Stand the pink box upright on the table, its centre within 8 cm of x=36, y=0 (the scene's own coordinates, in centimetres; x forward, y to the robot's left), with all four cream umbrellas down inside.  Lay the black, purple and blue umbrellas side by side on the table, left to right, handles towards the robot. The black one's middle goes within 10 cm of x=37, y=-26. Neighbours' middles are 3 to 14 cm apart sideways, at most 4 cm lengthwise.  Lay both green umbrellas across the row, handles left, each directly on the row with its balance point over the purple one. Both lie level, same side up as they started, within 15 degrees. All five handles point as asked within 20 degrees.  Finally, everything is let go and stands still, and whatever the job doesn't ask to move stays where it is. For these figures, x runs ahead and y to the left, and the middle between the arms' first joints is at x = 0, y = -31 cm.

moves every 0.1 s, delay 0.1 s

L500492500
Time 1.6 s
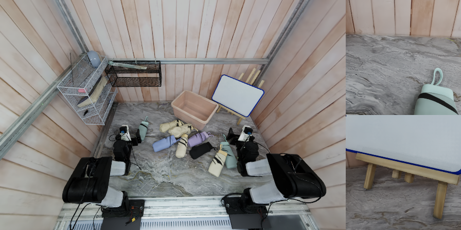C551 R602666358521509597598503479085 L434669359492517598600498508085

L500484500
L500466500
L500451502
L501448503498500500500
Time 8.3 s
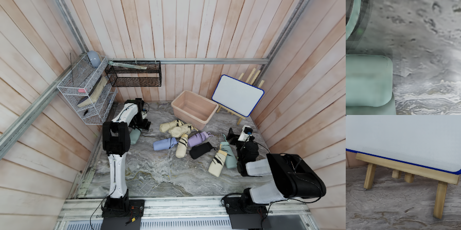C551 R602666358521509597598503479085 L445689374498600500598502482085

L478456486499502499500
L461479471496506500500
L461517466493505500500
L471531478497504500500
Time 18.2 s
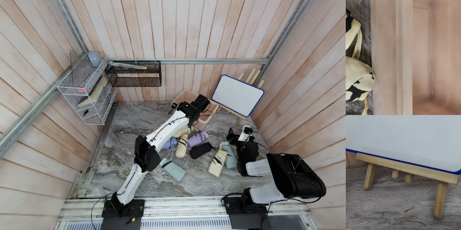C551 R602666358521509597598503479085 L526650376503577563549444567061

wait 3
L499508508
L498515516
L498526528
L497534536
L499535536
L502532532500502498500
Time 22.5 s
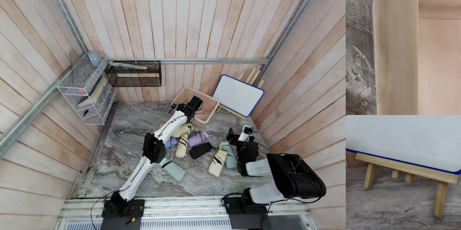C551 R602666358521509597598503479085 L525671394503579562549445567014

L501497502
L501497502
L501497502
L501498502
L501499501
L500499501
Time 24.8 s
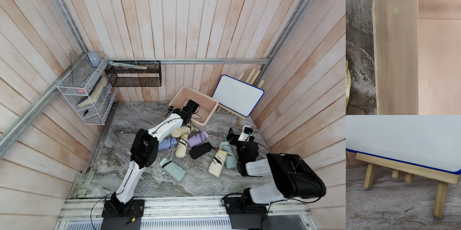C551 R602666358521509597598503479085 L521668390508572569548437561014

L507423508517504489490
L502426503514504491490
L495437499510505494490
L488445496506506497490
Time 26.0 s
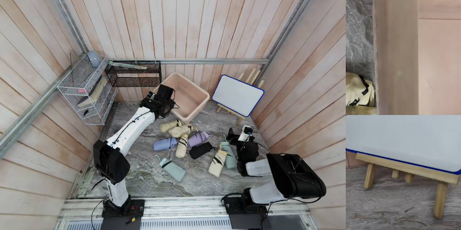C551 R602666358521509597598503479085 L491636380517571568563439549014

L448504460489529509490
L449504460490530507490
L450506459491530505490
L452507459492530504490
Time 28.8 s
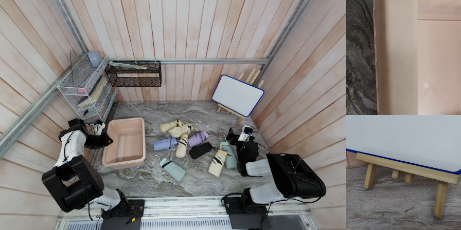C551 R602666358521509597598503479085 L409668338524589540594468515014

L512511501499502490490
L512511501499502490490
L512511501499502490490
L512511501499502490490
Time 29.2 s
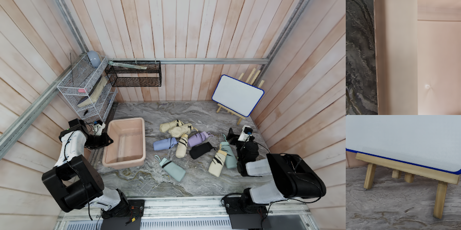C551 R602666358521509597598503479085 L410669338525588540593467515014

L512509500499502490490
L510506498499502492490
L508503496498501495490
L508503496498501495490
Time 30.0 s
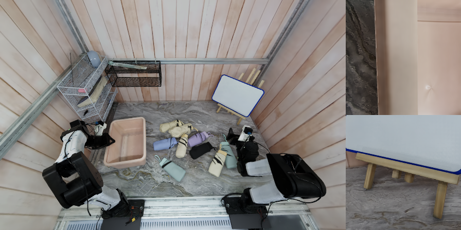C551 R602666358521509597598503479085 L411670339531586541591461512014

L503502496
L502502496
L501502497
L500502497
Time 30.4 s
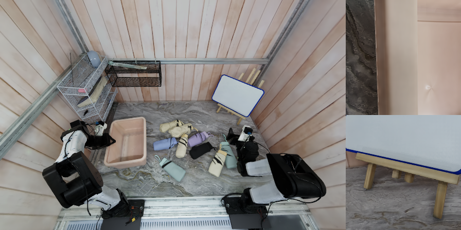C551 R602666358521509597598503479085 L412671339532585541591460512014

L500502496
L500502496
L500502497
L500501497
L500502497
L500501497
L500501497
L500501497498499500540
L500501497498499500540
L498500499499500501540
L492495509505501504526
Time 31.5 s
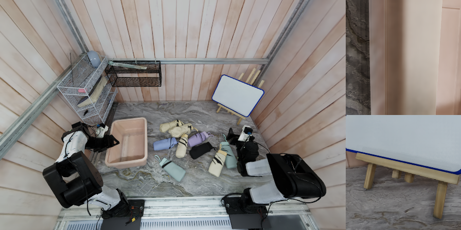C551 R602666358521509597598503479085 L415672336536586535589457516055

L490494513507501505520
L490493513507501505508
L492494512506501505500
L493494510505501504500
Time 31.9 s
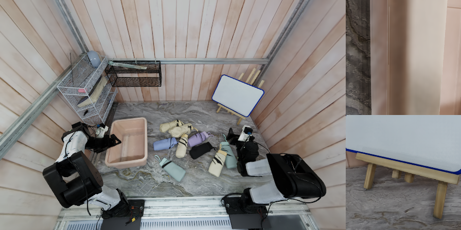C551 R602666358521509597598503479085 L414672336535586536589457516078

L496496506503501503500
L498498502
hold
hold
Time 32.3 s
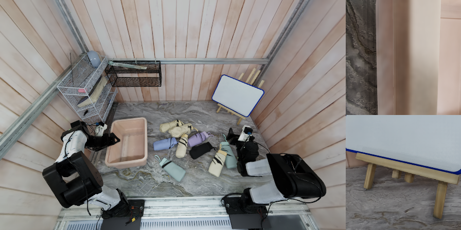C551 R602666358521509597598503479085 L412671338533586539590460514078

hold
L498488496
L495477493
L491457487
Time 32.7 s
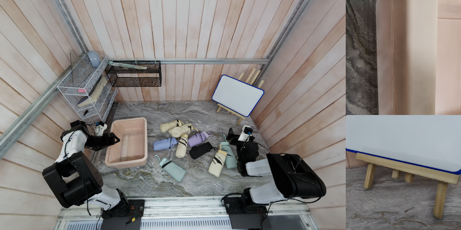C551 R602666358521509597598503479085 L412670339532586539591460513078

L488443480
L507438480500509501500
L528439483500518503500
L558464493500529506500
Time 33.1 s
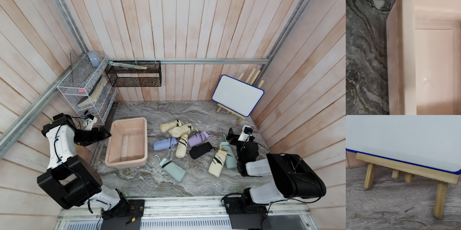C551 R602666358521509597598503479085 L406652338528586543593465509078

L576483502501535509500
L583499509502538511500
L578505514504538513500
L571509518506536513500
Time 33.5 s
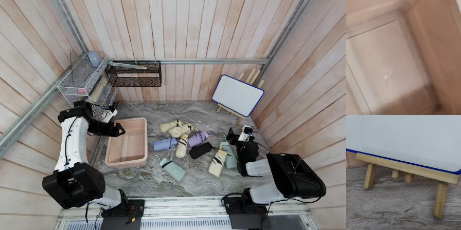C551 R602666358521509597598503479085 L431645341535588533592474471078

L567509523508536513500
L565511527508534512500
L565511532509533512500
L567510532509530510500
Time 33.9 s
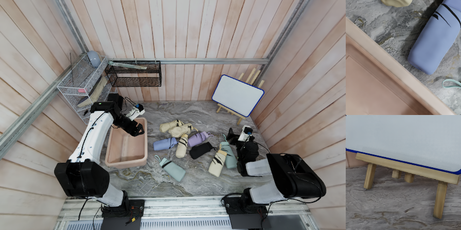C551 R602666358521509597598503479085 L456647348536590524574488434078

L568510532508528509500
L567512531507523507500
L567516531505518505500
L566519529503512504500
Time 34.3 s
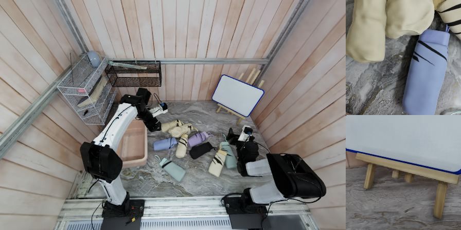C551 R602666358521509597598503479085 L480650357536591520550499413078

L566520529503507503500
L559519525502504502500
L551518521
L535514516
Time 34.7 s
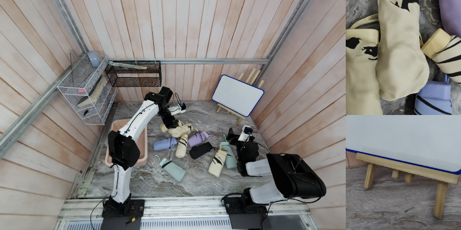C551 R602666358521509597598503479085 L502656366536591519538504407078

L522511510498497501500
L509509502496497502500
L502507499496497502500
L499508496496497502500
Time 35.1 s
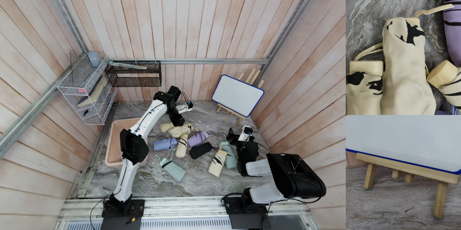C551 R602666358521509597598503479085 L510657371536591521537506407078

L499508496496498501500
L500508496497498501500
L500508496497498501500
L500508496497498501500
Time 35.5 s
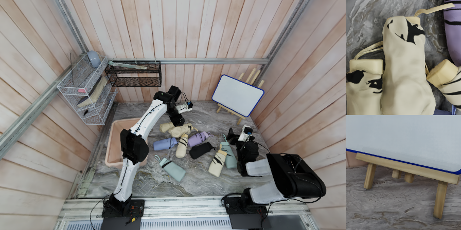C551 R602666358521509597598503479085 L510658371536591520538505408078

L501505498
L501503499
hold
hold
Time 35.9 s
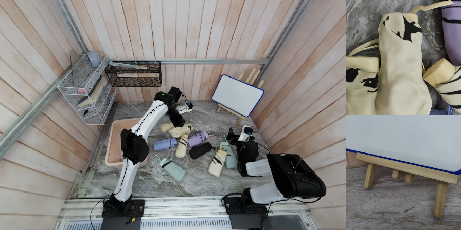C551 R602666358521509597598503479085 L510659370535592519540504408078

hold
hold
hold
L505511503499500500483
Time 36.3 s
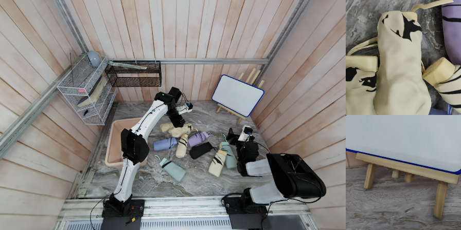C551 R602666358521509597598503479085 L510659370534592518540503408078

L509522506498499501483
L516541510497498502490
L521557514496498503500
L522560515497497503500
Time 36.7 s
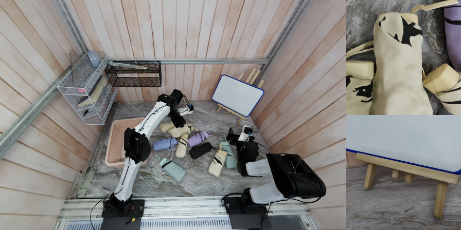C551 R602666358521509597598503479085 L513667371533593516540502409061

L520558515498497502500
L516544514
L513533513503498498500
L510524511503499498500
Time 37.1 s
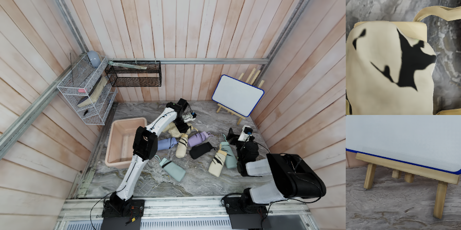C551 R602666358521509597598503479085 L518686373529595512542499409061

L508523507
L506519503
L504512501
L503505500
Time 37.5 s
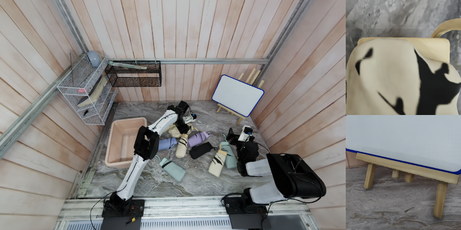C551 R602666358521509597598503479085 L520692375530594515543501410061

L502504500
L502503500
L502503500
L502502500
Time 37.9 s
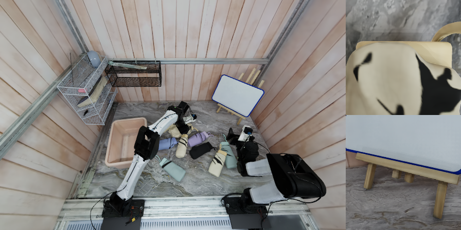C551 R602666358521509597598503479085 L520692376530594515543501410061

hold
hold
hold
L501498500
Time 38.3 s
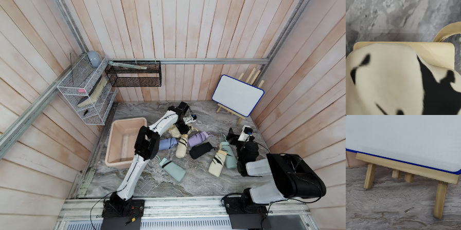C551 R602666358521509597598503479085 L520693375530594514543500410061

L501498500
L501498500
L501498500
L501498500
L501498501500500500460
L500498501500500500460
L500499500500500500460
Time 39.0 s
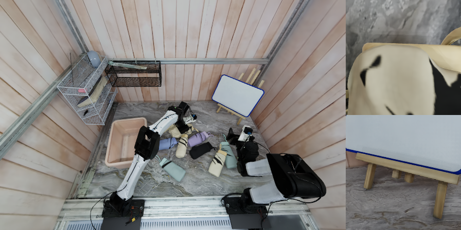C551 R602666358521509597598503479085 L521693376530594514542500409048

L499498500501500500460
L499499500501500500460
L499499500501500500460
hold
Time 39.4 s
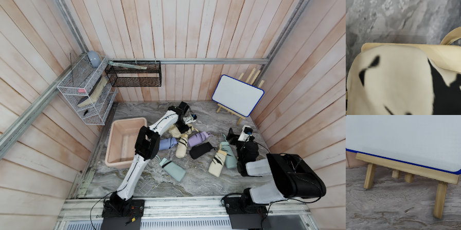C551 R602666358521509597598503479085 L521693376530594514542500409047

L499498500
L499497500
L499497500
L499497500
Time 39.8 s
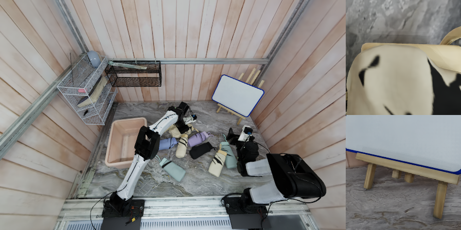C551 R602666358521509597598503479085 L521694376530594514542500409047

L499497500
L499497500
L499497500
L499497500
L499498500
L499497500
L499485500
L499473500501500500490
L496451499502498499490
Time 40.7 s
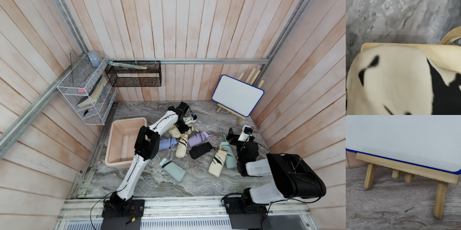C551 R602666358521509597598503479085 L521693375530594514542500409047

L494432501504497498490
L479421496503491498490
L464413492502485499490
L448418484500480500490
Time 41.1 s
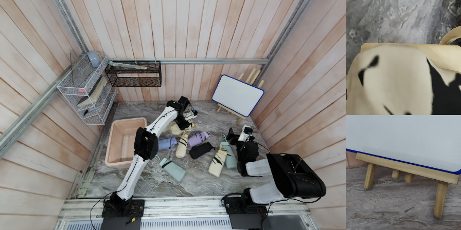C551 R602666358521509597598503479085 L519678374530594515545500411047

L437425484499476501490
L428440482498472502490
L425452481497470503490
L423467478497468503490
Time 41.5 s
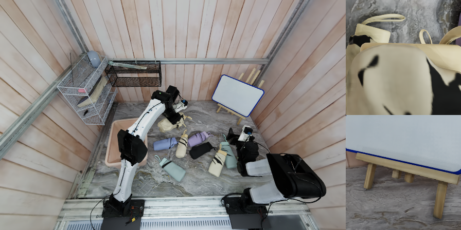C551 R602666358521509597598503479085 L501655368526594521564500423047

L422473479498467503490
L420481479499466502490
L421483482502465502490
L420488483503465501490
